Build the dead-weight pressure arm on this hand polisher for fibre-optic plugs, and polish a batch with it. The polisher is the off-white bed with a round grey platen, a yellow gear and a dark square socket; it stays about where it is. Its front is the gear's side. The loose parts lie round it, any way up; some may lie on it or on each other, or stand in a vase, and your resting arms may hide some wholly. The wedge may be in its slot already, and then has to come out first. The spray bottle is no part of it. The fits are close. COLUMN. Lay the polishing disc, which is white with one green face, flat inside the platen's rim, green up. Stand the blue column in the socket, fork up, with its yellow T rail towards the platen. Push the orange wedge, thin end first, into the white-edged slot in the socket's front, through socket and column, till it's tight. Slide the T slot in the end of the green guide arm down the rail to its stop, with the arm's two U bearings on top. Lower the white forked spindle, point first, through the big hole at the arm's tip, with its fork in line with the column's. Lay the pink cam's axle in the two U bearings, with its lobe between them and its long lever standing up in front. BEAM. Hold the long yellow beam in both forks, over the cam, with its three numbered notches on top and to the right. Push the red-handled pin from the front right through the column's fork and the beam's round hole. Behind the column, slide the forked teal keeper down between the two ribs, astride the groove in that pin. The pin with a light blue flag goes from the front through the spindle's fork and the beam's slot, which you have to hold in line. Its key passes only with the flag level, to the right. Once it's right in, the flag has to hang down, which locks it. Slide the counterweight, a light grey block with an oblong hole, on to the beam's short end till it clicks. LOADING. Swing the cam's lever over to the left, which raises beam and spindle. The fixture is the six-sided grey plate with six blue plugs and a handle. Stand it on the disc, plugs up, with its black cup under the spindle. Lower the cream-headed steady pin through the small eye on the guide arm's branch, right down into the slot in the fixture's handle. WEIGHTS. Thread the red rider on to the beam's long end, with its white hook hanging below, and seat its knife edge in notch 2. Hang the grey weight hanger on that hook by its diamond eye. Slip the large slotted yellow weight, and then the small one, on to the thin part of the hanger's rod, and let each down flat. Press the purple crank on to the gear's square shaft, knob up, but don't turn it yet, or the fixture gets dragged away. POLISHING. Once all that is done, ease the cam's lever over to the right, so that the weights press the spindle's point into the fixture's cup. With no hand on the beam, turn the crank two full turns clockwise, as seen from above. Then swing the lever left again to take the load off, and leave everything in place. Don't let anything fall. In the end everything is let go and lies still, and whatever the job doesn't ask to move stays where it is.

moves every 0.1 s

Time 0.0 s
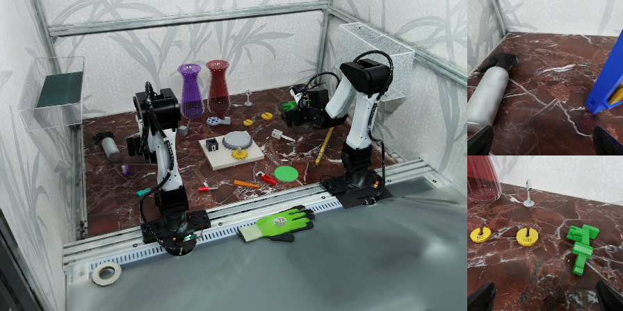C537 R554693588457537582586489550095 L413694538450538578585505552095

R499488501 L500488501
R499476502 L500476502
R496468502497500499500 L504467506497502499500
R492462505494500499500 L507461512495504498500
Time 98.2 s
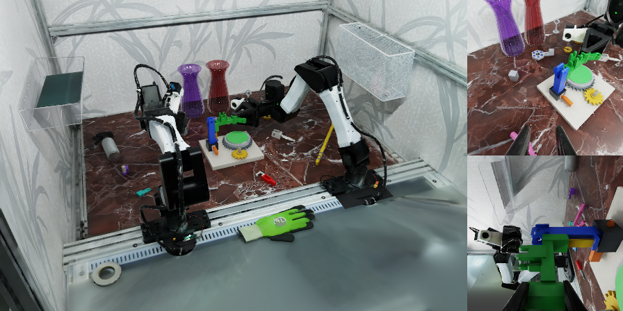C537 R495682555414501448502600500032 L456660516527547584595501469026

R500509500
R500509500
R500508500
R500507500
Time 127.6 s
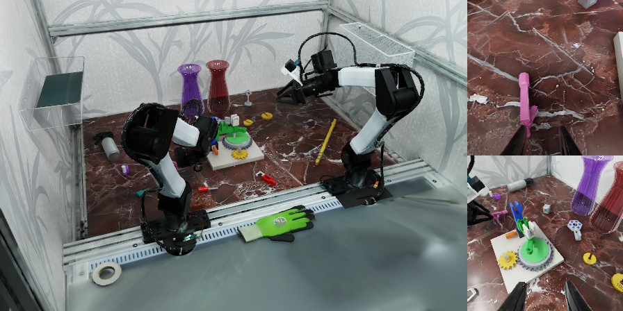C537 R537660557411542519522501598037 L452703516457568559587514547032

R532492492498518496500 L474506503510484510500
R529498493497517497500 L481497504509489507500
R528503493496516497500 L488491503508493504500
R529503492497516497500 L489494500505494504500
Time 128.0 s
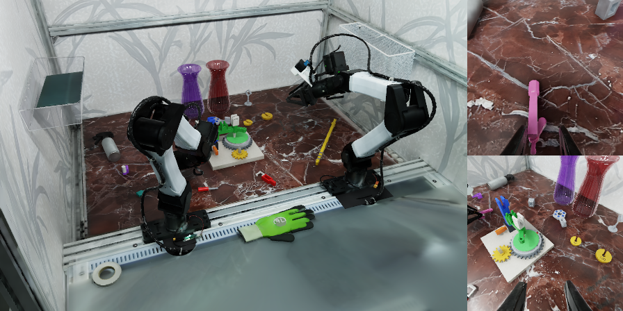C537 R546659555417545534538501592037 L449703518450562560583514554032

R521497493499512499500 L490497497502495504500
R517498495499510499500 L490499495501495504500
R516501495498509499500 L492500495500496504500
R516501495499509499500 L494501496500498503500
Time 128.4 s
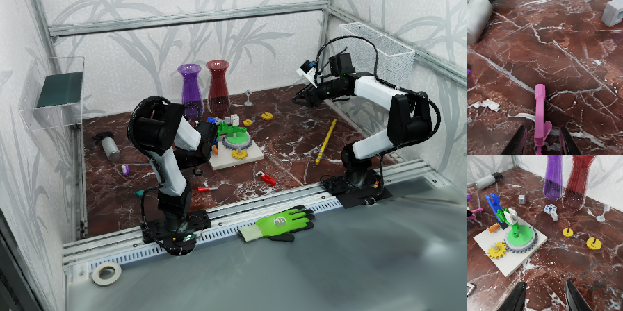C537 R551659553422547541547501588037 L447703517447560560581515557032

R514499494500508500500 L496501498
R513498495500507500500 L498501499
R512498496500507500500 L500500500
R512498496500507500500
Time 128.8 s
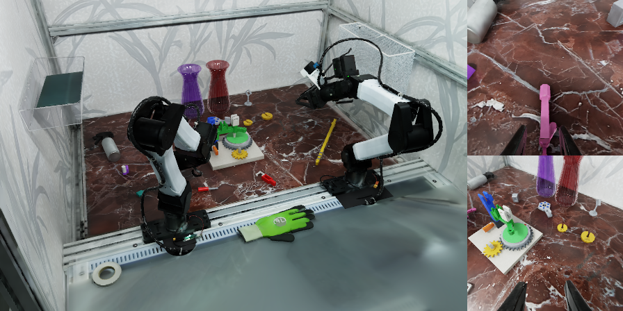C537 R554660552425547546553500585037 L446703517445559559580515558032

R511498495500506500500
R509498496500505500500
R506497498500503500500
R504497498
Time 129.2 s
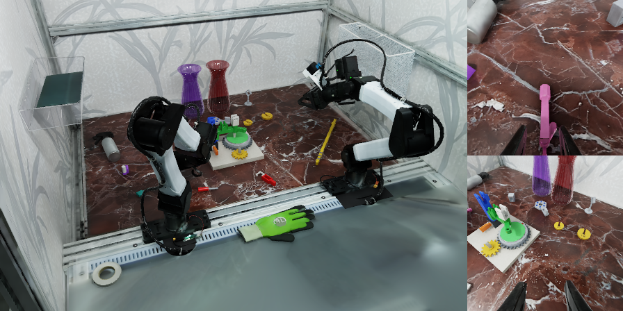C537 R556659551427547549555500583037 L446703517445559559580516558032

R503496498
R503496498
R503495499
R502496499
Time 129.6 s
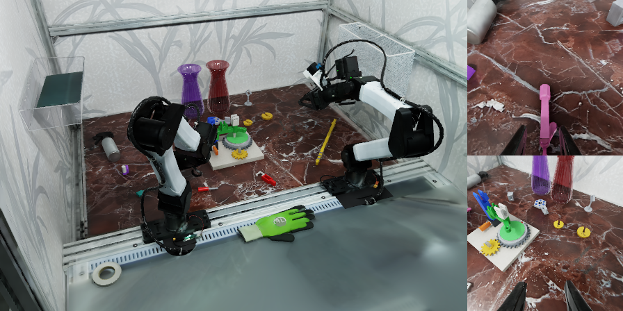C537 R556660551427548549556501583037 L446703517445559559580516558032

R501496499
R500496499
R500497500
R500498500
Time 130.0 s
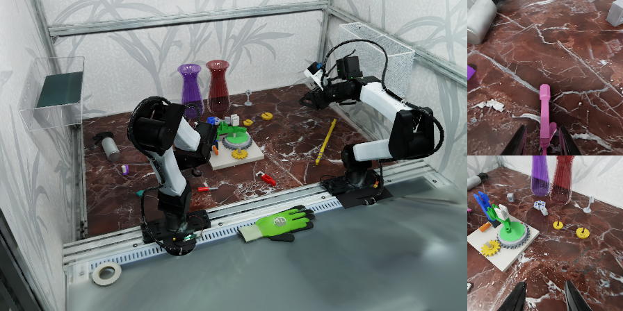C537 R556659551427547550556500583037 L446703517445559559580516558032

hold
R500498501
hold
R500498500
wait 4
L498503504
L495506507
L492509509
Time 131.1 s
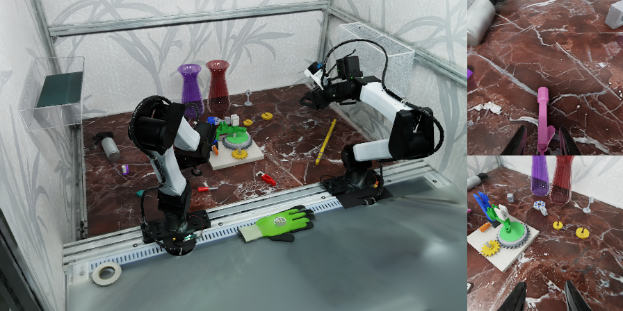C537 R557659551427547550557500582037 L445703518446559560580515558032

L491512509
L494509507
L496507507
L496506507
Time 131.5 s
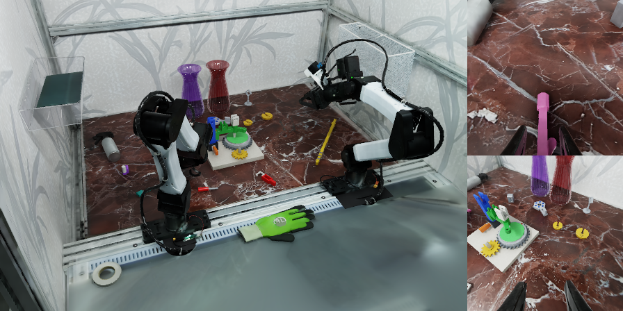C537 R557659551427547550557500582037 L444705521446559560580515558032

L496506504
L496507504
L496507504
L495508503
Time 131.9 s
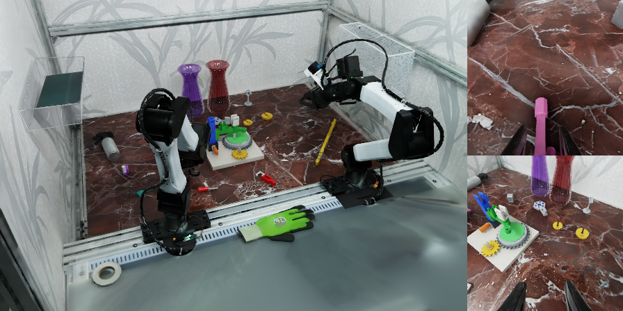C537 R557659551427547550557500582037 L443707522446559560580515558032

L495508504
L495507504
L495507503
L497505502
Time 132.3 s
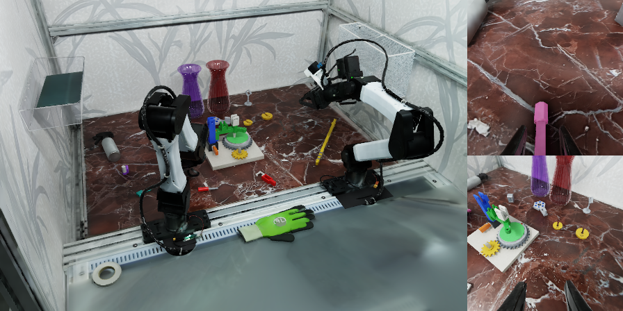C537 R557659551427547550557500582037 L442708523446559560580515558032

L498504501
L498504500
L498504499
L498504498498500501468
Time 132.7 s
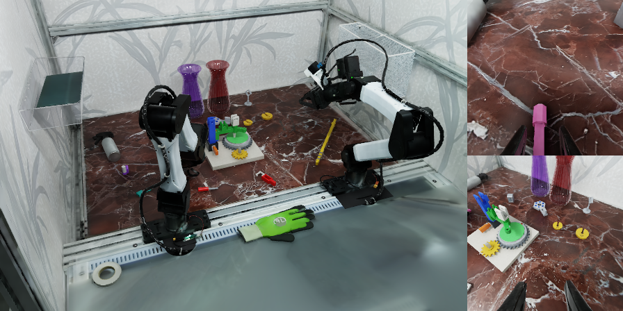C537 R557659551427547550557500582037 L442708524446559560580515558023

L498504498498500501468
L499502498498500500487
L499503498498499500492
L499503498498500500492
L499503498498500500492
L499503498
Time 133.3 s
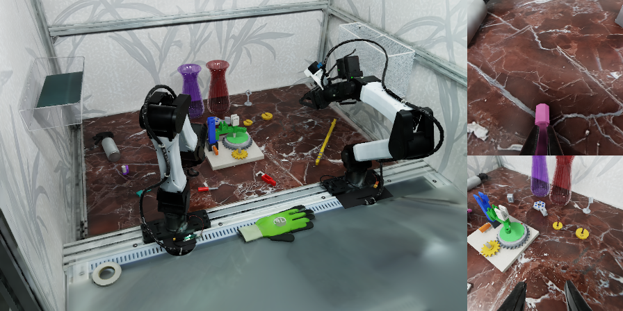C537 R557659551427547550557500582037 L441708524446559560580515558009

L500503498
L500503498
L500503498
L500502498
L500502498
L500502498
L500502498
L501502498
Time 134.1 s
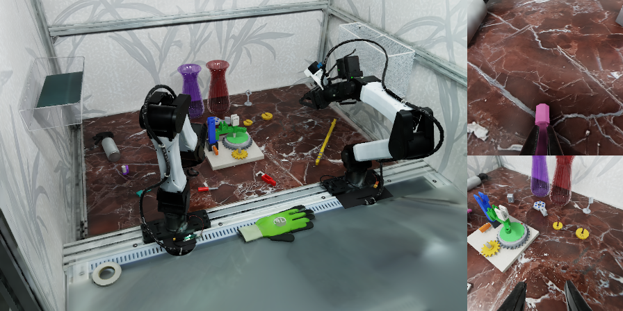C537 R557659551427547550557500582037 L441708524446559560580515558009

L500502498
L500502498
L500502498
L500502498
L501502499
L500501499
L500501499
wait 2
R493497498500496497496 L501495501
R486494496499491494500 L502489502501500499492
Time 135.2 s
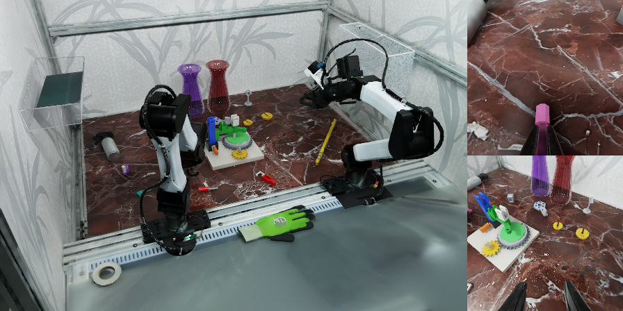C537 R556657551427547549555500583035 L441708524446559559580516557009

R481493496499486491500 L506474504502503499492
R478497495498483489500 L510460507503507499492
R483502494498486489500 L511456512505507500492
R481503491498484488500 L516449520509512501492
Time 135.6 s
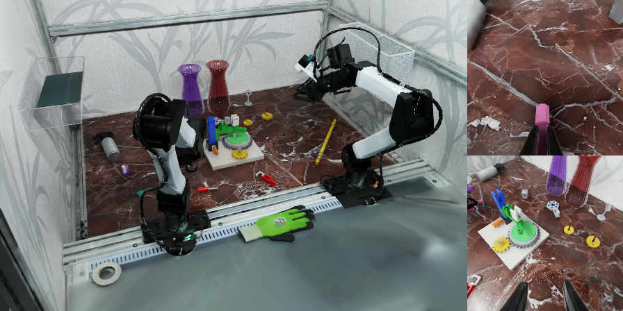C537 R549654550424554537542497591034 L443703522450563559584518552009

R479503489499481487500 L522449522510517502492
R476501488500479486500 L527447522512522503492
R475503488500478486500 L529442524514524503492
R475506485499477485500 L530439524516525504492
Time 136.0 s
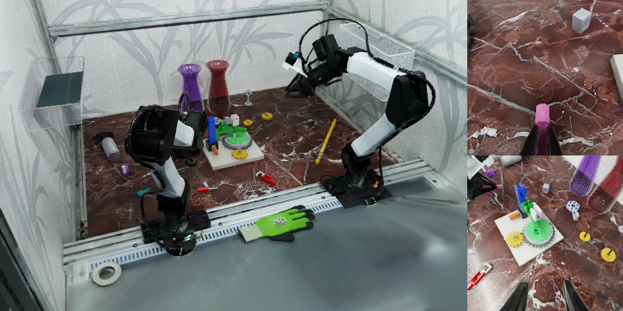C537 R540652548424562519520494598034 L449695523462562569592519534009

R476508485499477485500 L531438523517525504492
R477510484500476485500 L532437521518525505492
R478511482500476485500 L532436519519525505492
R479512480500476486500 L532436518520525506492
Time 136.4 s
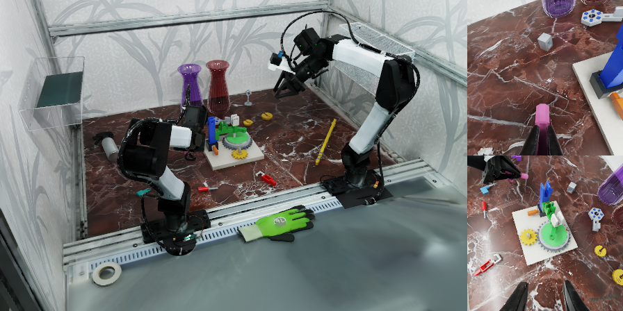C537 R530651544429570501495493600034 L457687525479557579597522510009

R479513479500476486500 L533435517522524506492
R480515478500476486500 L534436517523524506492
R480516477499475486500 L535435517524524505492
R482517476499475486500 L536434517526524504492
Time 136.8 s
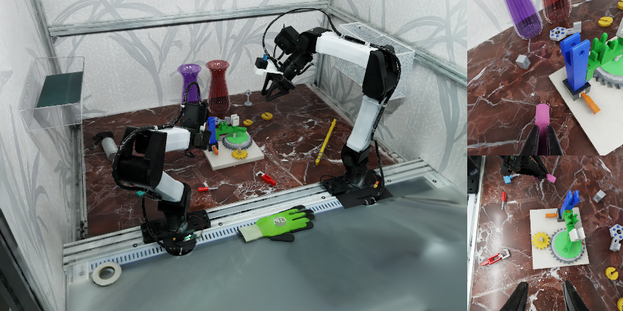C537 R521652539438577485470494595034 L465681526496552586595528488009

R483518474499474487500 L537433517527524504492
R492517479499482489500 L539433517528524503492
R501514486499489492500 L539434516529524503492
R507512492499495493500 L541436516529524502492
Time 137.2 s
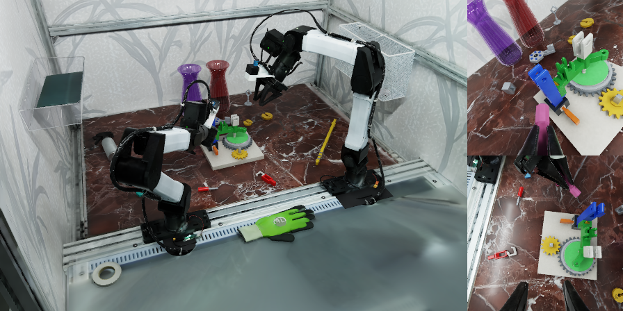C537 R516654535446580475454496589034 L474675528514543589588536469009

R506509495499497494500 L541439516529524502492
R505509496499498495500 L543444514529524502492
R504509496499498495500 L543445513530524501492
R503509497499499496500 L545449511531524500492
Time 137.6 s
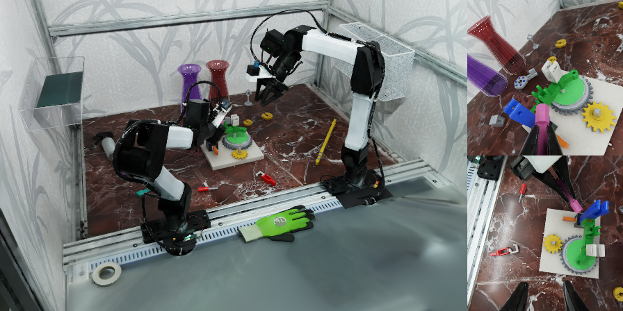C537 R517654534448581474452497588034 L486673531534536587577543453009

R502508497499499497500 L544453510530524500492
R501505498 L544456507530525499492
R501504498 L542455505531524499492
R501504499 L532452502529518497492
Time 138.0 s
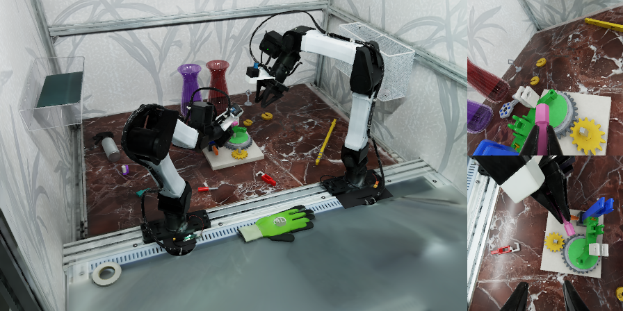C537 R518655534449582474452498588034 L497675532552529580562551441009

R500503499 L529453499529516496492
R500502499 L526453498528515496492
L526457498526515496492
L520458499523511496492
